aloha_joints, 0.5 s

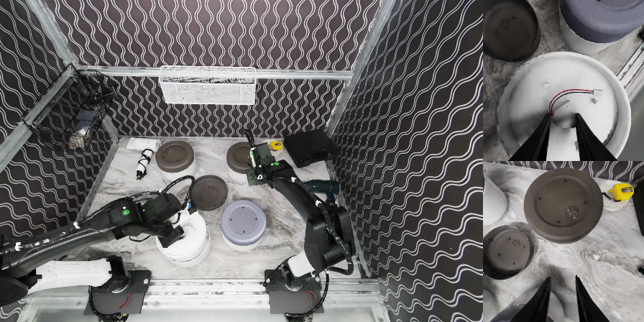R joints 21 84 65 -39 3 7, 352 -179 153, 51 14 -85, 23 -97 -2, 34. L joints -60 63 53 -57 0 -5, 125 93 146, 19 -32 -93, -81 -58 4, 35. Camera -153 -94 885, 62 -3 -78, -1 -100 3
[-1.040, 1.102, 0.919, -0.992, 0.004, -0.084, 0.37, 0.366, 1.469, 1.138, -0.683, 0.058, 0.128, 0.37]

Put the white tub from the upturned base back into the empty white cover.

[-1.039, 1.101, 0.770, -0.815, 0.020, -0.138, 0.23, 0.634, 1.759, 1.130, -0.338, 0.209, 0.370, 0.36]
